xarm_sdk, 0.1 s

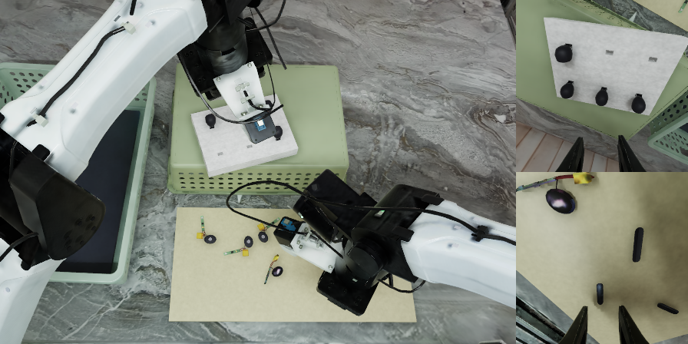R 155 -156 30, 0 0 -100, 84 -54 0, 30. L 394 4 174, 18 -11 -98, -39 90 -18, 31. Camera 4 9 712, 43 -6 -90, -3 -100 6
right.set_servo_cartesian([155.1, -155.9, 30.1, 180.0, 0.1, 57.5])
right.set_gripper_position(270)
left.set_servo_cartesian([393.7, 4.4, 174.4, -169.8, 6.9, -155.4])
left.set_gripper_position(286)

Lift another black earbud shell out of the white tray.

right.set_servo_cartesian([154.1, -154.0, 26.0, 180.1, 0.5, 58.6])
left.set_servo_cartesian([387.9, -3.9, 176.6, -169.1, 6.0, -157.2])
left.set_gripper_position(295)
